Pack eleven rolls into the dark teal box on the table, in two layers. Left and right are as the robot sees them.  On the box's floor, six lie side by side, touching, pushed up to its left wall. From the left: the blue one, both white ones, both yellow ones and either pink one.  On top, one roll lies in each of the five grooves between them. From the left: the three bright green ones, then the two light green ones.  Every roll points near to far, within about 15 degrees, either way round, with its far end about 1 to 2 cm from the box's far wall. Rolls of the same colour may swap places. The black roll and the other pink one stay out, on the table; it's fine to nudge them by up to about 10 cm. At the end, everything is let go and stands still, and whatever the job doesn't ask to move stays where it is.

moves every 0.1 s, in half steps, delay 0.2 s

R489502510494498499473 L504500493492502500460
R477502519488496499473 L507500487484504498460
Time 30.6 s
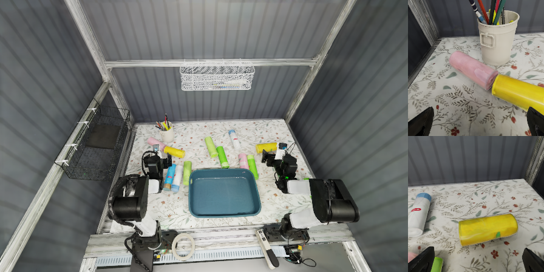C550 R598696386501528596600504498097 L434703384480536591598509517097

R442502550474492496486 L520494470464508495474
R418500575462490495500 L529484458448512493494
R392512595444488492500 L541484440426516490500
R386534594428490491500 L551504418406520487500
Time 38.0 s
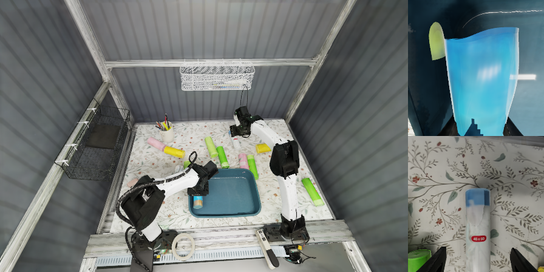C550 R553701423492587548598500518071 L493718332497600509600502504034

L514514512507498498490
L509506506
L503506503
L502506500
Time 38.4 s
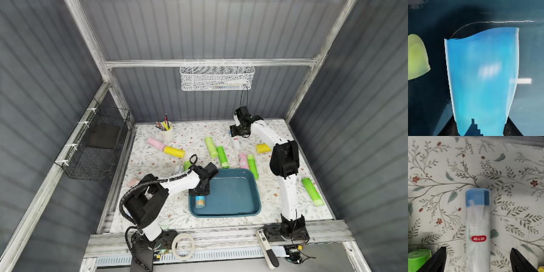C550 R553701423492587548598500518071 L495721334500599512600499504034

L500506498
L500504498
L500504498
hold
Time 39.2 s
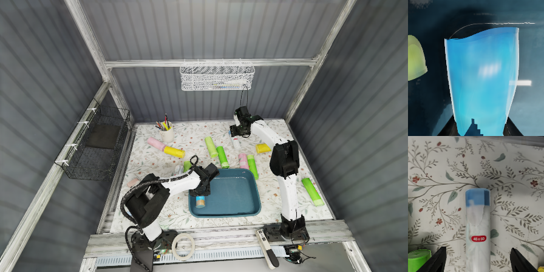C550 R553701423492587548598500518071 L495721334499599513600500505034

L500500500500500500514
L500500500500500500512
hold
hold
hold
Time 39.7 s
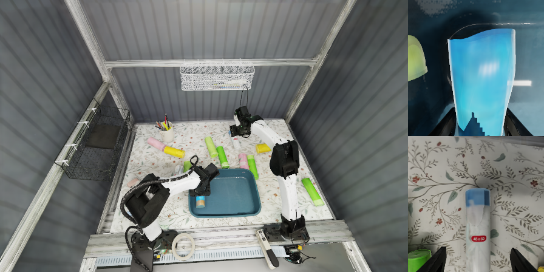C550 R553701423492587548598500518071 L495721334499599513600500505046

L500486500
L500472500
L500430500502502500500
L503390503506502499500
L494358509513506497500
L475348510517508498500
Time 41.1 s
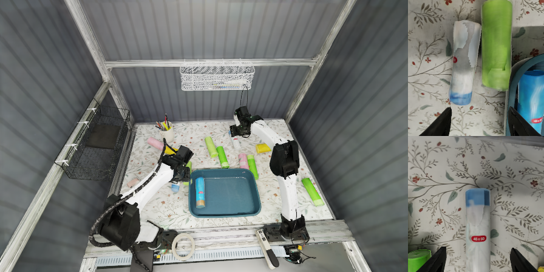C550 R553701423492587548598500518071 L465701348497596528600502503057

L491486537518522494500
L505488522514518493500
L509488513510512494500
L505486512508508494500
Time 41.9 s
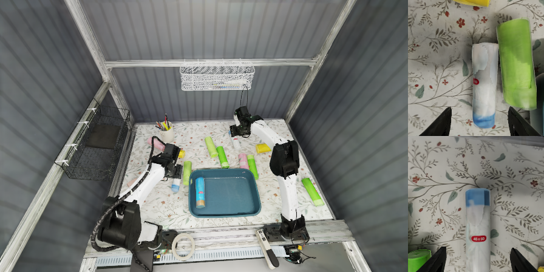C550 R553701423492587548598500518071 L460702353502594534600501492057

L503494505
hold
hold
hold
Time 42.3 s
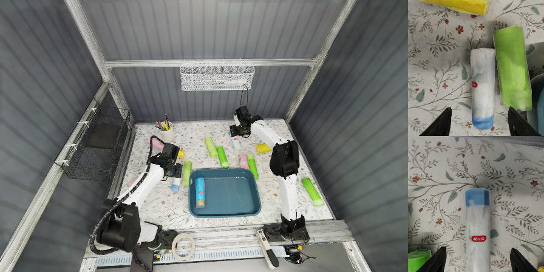C550 R553701423492587548598500518071 L461700354504593537600500491057

hold
L500516500
L500530500
L501566502
L501596506498502500500
L501596511
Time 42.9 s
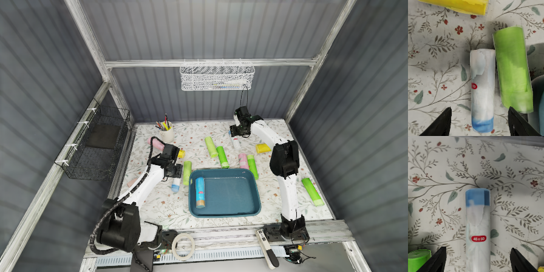C550 R553701423492587548598500518071 L461703354504593537600499491057

L502580515
L503550521507500498500
L503540521509500498500
L499538514
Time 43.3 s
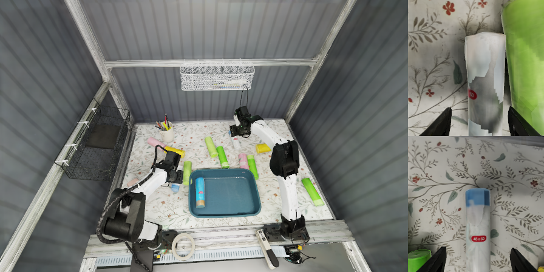C550 R553701423492587548598500518071 L461717354504594535600499490057

L498540508
L497530505
L499520504
L498512501
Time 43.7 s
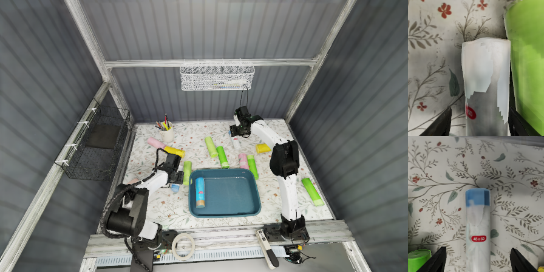C550 R553701423492587548598500518071 L461722355504593537600499490057

L499512498
L497514495
L497514495
L498512493
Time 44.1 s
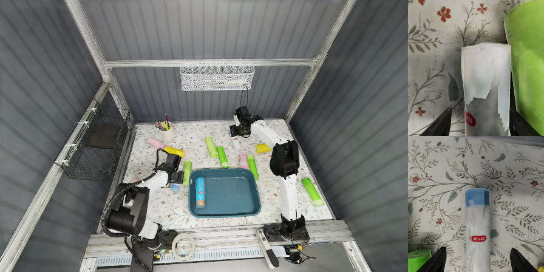C550 R553701423492587548598500518071 L461722356505592539600499490057

L497508495
L499504496
hold
hold
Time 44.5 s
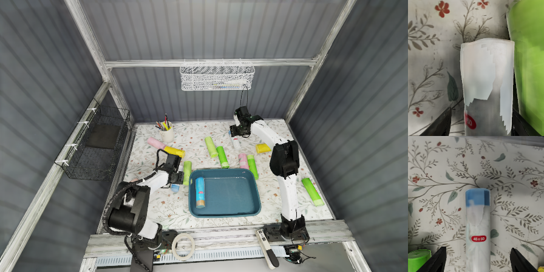C550 R553701423492587548598500518071 L461723356505593537600499490057

R500516502 L499502498498500501460
R499530506 L499502498498500501460
R495568511 L498502500498500501461
R494602515500498500500 L498502500498500501467
R495616513 L498502500498500501468
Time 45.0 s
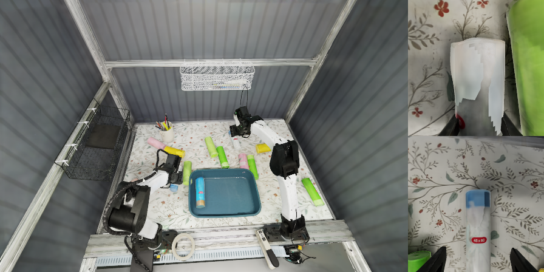C550 R553702424491587549598500518071 L461723356505593537600499490033

R497614514 L498500500498500500468
R497584514 L499486498
R496560516 L499472498
R499538512 L499432496
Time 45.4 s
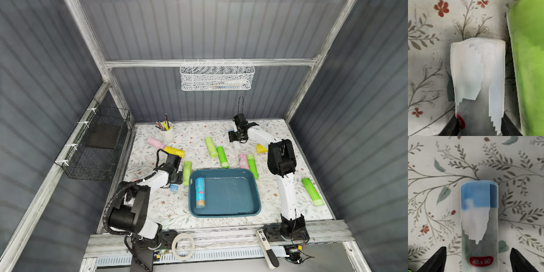C550 R552718425491588547598500518071 L461723356505593537600499490033

R501530506 L500394498
R502526500 L503372503506498499490
R505528497 L503370503509498498490
R505528495 L528390480502494499490
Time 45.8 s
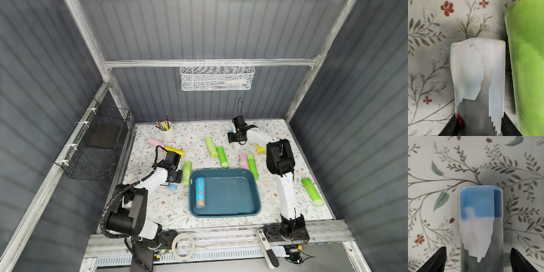C550 R552719427490586550598501518071 L461713356504593535600499490033

R505530495 L548404462498490500490
R503528495 L596426445498488500490
R503520497 L623442435502482499490
R500508498 L638460431502476499490
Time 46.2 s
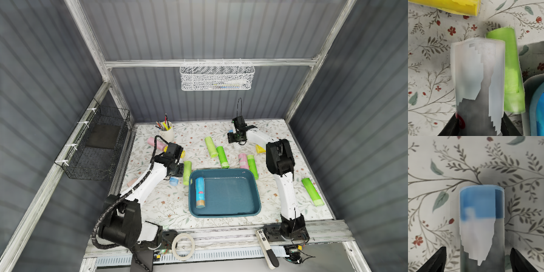C550 R552722427491587549598500519071 L469699353504594535599500489033

L638470435505470497490
R500496500 L626484449505464497490
R500496500 L616494454507462498490
R500496500 L585520472509466498490
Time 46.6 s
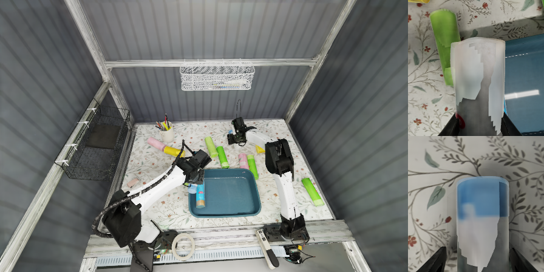C550 R552723426491587548598500519071 L495696341503594533599501490033

L559542486509472496490
R500496500 L527566500510476494490
R500496500 L514582512512482495490
R500496500 L507584514512488495490
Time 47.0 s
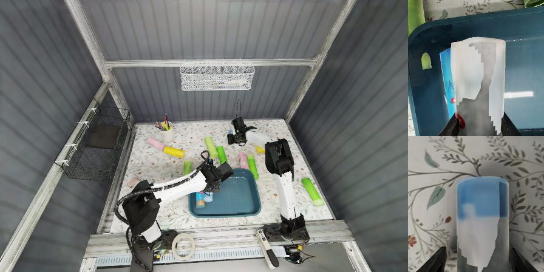C550 R552723426491587548598500519071 L507704335498595532600502500033

R502496500 L514576518512492493490
R500496502 L510550519513494489490
R500494502 L502532519513494489490
R500494502 L490510514513496491490
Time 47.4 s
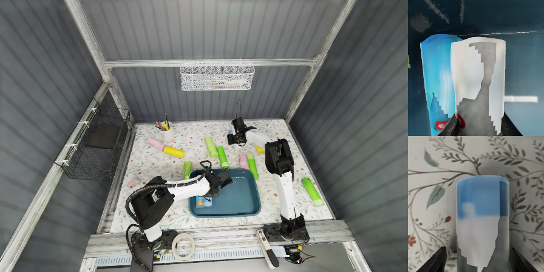C550 R552723426491587548598500519071 L505719335495595531600504503033

R500494502 L482498514512496493490
R500494502 L484494508508496494490
R500494502 L484492504505498497490
R500494502 L491492502
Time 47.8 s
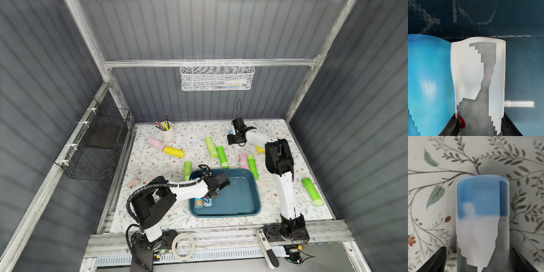C550 R552723426491587548598500519071 L504722337499593536600500504033

R500494502 L490492500
R500494502 L490492500
R500494502 L490492500
R500494502 L492492498
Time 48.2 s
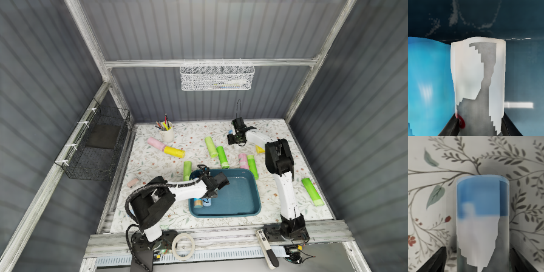C550 R552723426491587548598500519071 L504722337499593536600500504033

R500494502 L496492499
R500496502 L500492502
R500496502 L501492502
R500496502 L501494502
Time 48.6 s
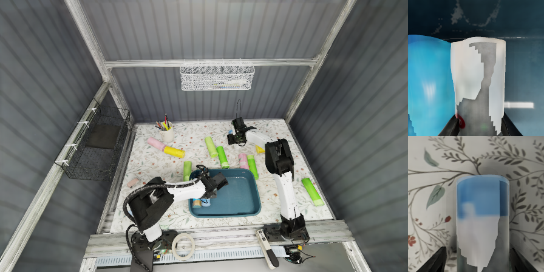C550 R552723426491587548598500519071 L503722336498593536600500504033

R500496502 L501496502
R500496502 L503496503
R500496502 L501496502
R500496502 L501498502
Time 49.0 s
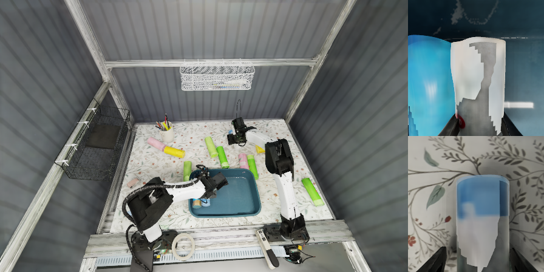C550 R552723426491587548598500519071 L502721336498593536600500504033

R500496502 L503498503
R500496502 L503498503
R500496502
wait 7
R500498500500500500460 L502498500500500498514
R500498500500500500460 L502500500500500498514
R499498498500498500460 L502500500500500500512
R500500500502500500462
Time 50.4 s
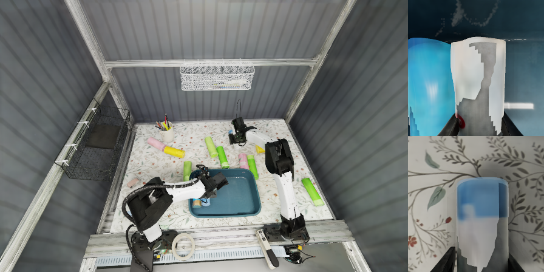C550 R551723426490587548598500519039 L503721337499593537600500505046

R500500500502500500465
R500498500502500500465 L499502498
R500500500500500500465 L497504497
R500486498 L497488497
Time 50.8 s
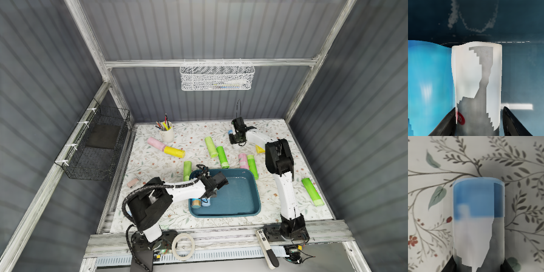C550 R551723426490587548598500519036 L503721337499593537600499505046

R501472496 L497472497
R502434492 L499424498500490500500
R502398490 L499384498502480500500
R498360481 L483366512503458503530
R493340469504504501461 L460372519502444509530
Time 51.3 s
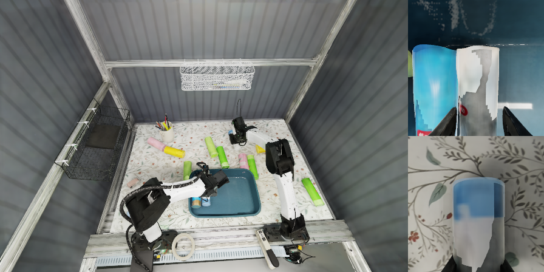C550 R552719425491588546598500519040 L504711339499592538600498508046

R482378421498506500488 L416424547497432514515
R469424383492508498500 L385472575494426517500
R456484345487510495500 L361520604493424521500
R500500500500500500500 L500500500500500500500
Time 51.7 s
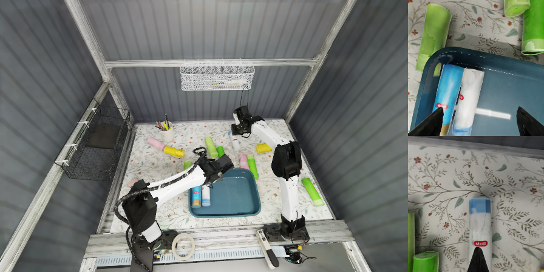C550 R549693419488584553598502519000 L500691349491590542593492537075

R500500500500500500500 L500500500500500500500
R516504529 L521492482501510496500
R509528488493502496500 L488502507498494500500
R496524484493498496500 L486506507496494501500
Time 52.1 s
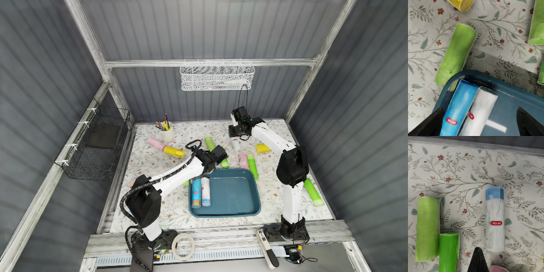C550 R547688414487583554598503518000 L495691353484590541589495545075

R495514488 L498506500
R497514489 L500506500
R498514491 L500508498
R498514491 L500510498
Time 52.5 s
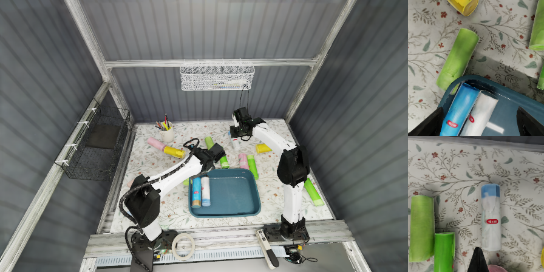C550 R547689413487583554598503519000 L494691354484590541588495547075

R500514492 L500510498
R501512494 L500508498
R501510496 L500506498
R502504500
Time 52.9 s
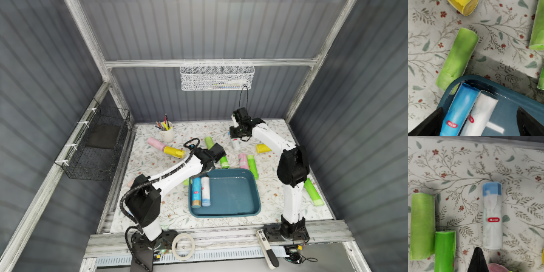C550 R546691412488584552598502519000 L494692354483590540588496547075

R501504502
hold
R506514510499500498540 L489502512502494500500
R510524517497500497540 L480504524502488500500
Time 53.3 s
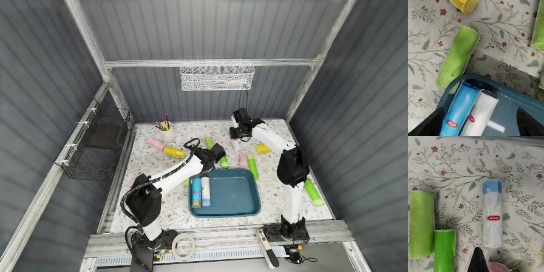C550 R546691412488585552598502519000 L494692354483591539588496547075

R521548534493498494540 L451512558501472502500
R529574550490496491531 L427516587501458504500
R530574553487496493523 L402522612503444505500
R529564542489496495508 L389526623504438507500
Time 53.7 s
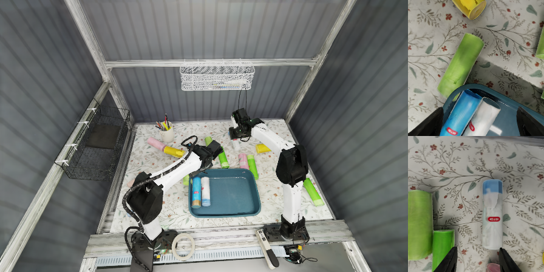C550 R547695414489586550598501521062 L488693362478591536582497557075

R515532524494496499500 L383526626504434509500
R504510516 L383524626503434511500
R499502512 L388522612501436513500
R499504512 L396522596499440514500
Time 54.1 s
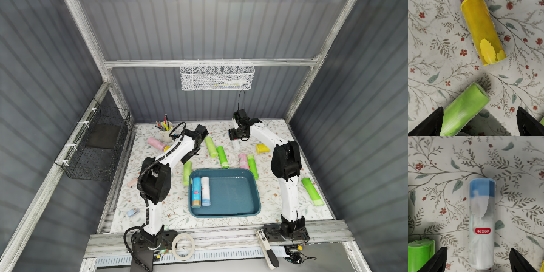C550 R551702418492588546598498521069 L470698385466590527557497582075

R500506510 L420516559497454514500
R500506510 L441512529495468511500
R502508509 L466506496491482510500
R505510505 L482500487494490509500
